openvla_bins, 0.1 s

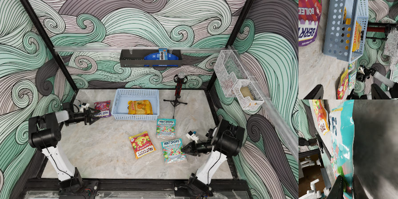R 208 313 869, -88 29 37, 47 57 68, 12. L -345 104 961, 87 -10 48, 27 -72 -64, 62. Camera 912, 0 -64 -77

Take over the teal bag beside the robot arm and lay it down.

128 128 128 128 128 128 0 128 127 128 128 128 128 179
